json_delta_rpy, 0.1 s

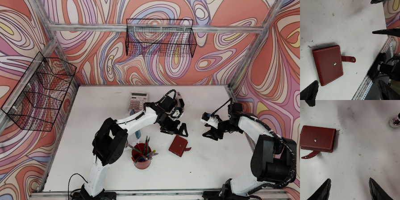R 317 -261 98, 25 55 -80, 91 -41 0, 60. L 286 -106 120, -16 -64 -75, -46 -62 63, 93. Camera -115 59 891, 63 -2 -77, -1 -100 1

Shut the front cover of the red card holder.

{"left": {"position": {"x": 0.0, "y": 0.3, "z": -0.1}}}
